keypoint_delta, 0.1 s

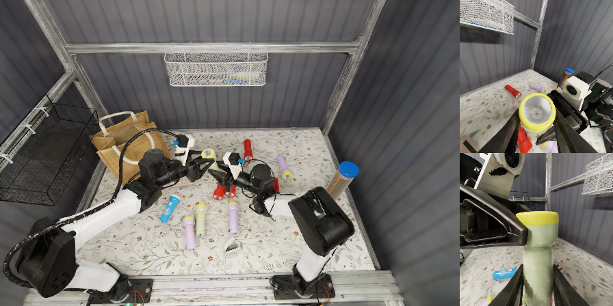R -65 653 470, -91 -8 42, 42 2 91, 36. L -85 598 472, 83 11 55, 56 -23 -80, 45. Camera 872, -1 77 64, 100 1 0

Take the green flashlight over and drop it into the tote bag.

R499500499516503533486502468 L502500501476511532527490460
